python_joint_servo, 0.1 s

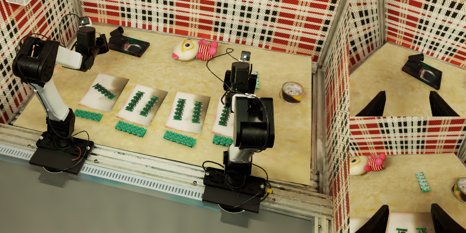R joints 12 65 24 20 10 5, 357 -257 165, 94 3 -35, 2 -100 -3, 58. L joints -2 80 33 30 -17 -17, 413 335 177, 92 24 -29, 31 -93 19, 59. Camera -705 -290 1068, 66 18 -73, 26 -97 0
right.servo_j([0.207, 1.128, 0.427, 0.350, 0.172, 0.094])
right.gripper.move(0.058)
left.servo_j([-0.042, 1.395, 0.580, 0.517, -0.297, -0.297])
left.gripper.move(0.059)

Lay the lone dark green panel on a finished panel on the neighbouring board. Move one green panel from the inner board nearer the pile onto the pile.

right.servo_j([0.299, 1.136, 0.554, -0.034, 0.158, 0.204])
left.servo_j([-0.071, 1.434, 0.685, 0.173, -0.249, -0.480])
left.gripper.move(0.058)
